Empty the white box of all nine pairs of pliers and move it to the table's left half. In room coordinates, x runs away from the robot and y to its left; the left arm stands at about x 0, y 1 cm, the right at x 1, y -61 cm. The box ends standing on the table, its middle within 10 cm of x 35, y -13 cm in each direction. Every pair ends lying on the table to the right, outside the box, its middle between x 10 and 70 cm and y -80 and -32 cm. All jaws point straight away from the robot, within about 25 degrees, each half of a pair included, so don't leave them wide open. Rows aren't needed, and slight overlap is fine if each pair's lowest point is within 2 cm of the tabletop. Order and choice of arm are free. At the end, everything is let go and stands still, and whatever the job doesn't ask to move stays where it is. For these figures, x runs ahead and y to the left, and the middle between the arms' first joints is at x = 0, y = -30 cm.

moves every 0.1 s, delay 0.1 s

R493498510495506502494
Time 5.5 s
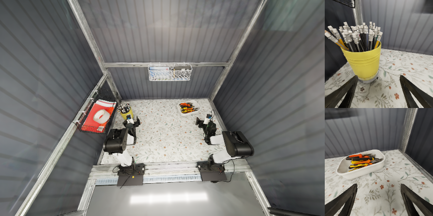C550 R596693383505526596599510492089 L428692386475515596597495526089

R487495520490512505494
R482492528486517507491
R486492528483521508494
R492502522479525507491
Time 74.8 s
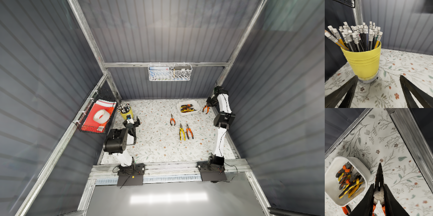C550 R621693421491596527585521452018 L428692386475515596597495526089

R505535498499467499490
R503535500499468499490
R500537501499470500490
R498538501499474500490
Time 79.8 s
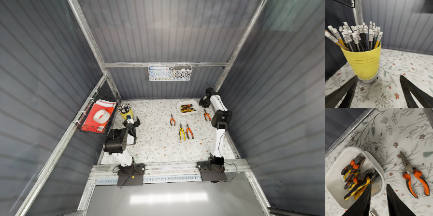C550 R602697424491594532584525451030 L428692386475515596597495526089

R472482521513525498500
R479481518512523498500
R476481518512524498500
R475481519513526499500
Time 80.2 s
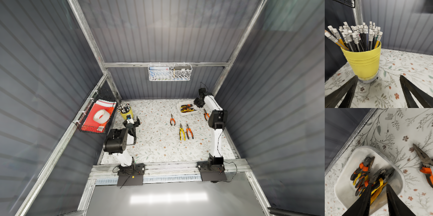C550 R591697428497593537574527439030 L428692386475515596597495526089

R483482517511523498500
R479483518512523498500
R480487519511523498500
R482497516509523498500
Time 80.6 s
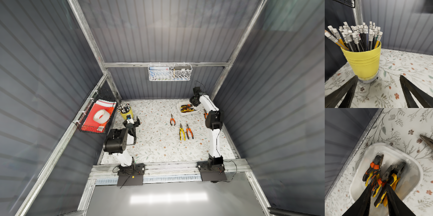C550 R582692431503590544562533429030 L428692386475515596597495526089

R489505511505518498500
R494509506503517498495
R497506506503516498495
R496503507504515497500
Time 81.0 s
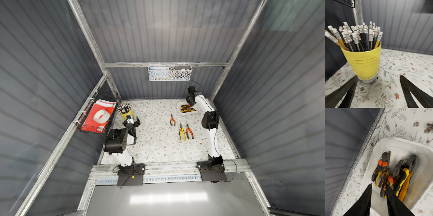C550 R575692434509587548552537423027 L428692386475515596597495526089

R496503506503513497500
R494505504502511497500
R495506503501510497500
R498506502501510496500
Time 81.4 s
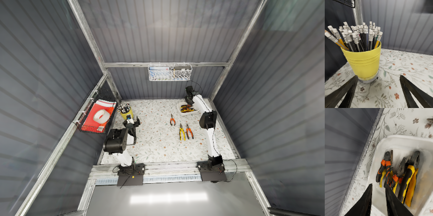C550 R572691436512586549545540420025 L428692386475515596597495526089

R498506502501510496500
R499506501501508496500
R501506500501507496500
R504507499500506496500
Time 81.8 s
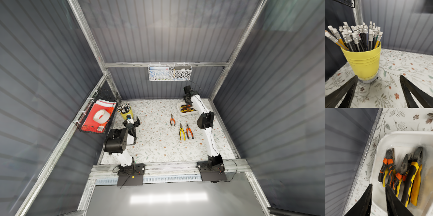C550 R569691437514586550540541418025 L428692386475515596597495526089

R506506501500505496500
R506506501501504496500
R505506502501504496500
R504505501501503497500
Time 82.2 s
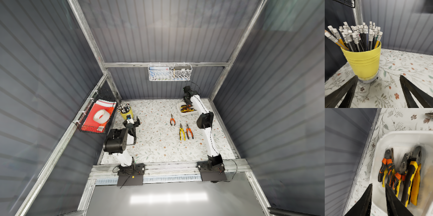C550 R570693437517586548539539417025 L428692386475515596597495526089

R501494503503502498500
R500494503503501499500
R499495503
R499496503
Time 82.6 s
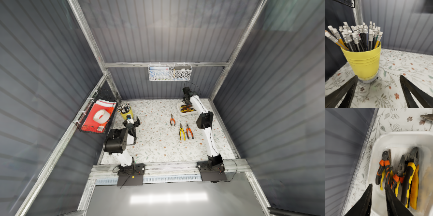C550 R571694437520585548538538416025 L428692386475515596597495526089

R500497502
R500497501
hold
hold
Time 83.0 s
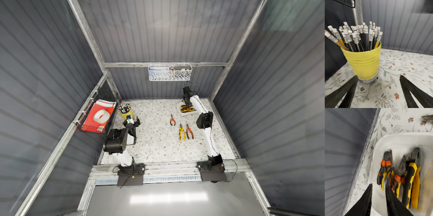C550 R571693437520585549538540416025 L428692386475515596597495526089

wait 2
R503513497495494501500
R505527494490488502500
R506536493486484502500
R506530496488484503500
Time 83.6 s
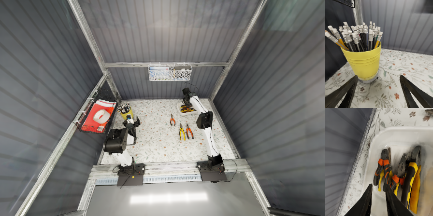C550 R570699436518588545542534416025 L428692386475515596597495526089

R506524499490485503500
R502531499491489502500
R499534498492492501500
R499532498493494501500
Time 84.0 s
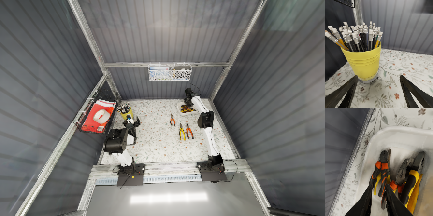C550 R573703437512590542550531419025 L428692386475515596597495526089

R499526499495495501500
R500525501496496501500
R501524501496497500500
R503526501496498500500
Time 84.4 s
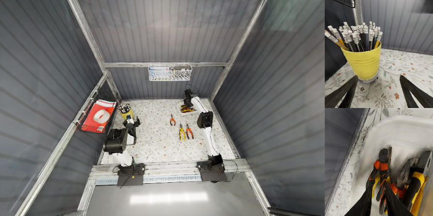C550 R572706437511591541552530420025 L428692386475515596597495526089

R503526501496498500500
R503520501497498501500
R503514501498498501500
R502512501498498501500
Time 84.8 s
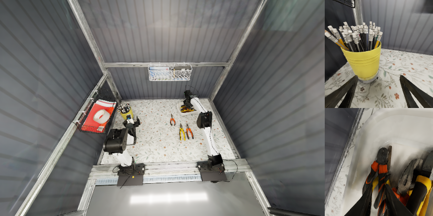C550 R573710438511591539552529420025 L428692386475515596597495526089

R501513499497498501500
R501513498496498501500
R501513498496498501500
R501512497496498500500
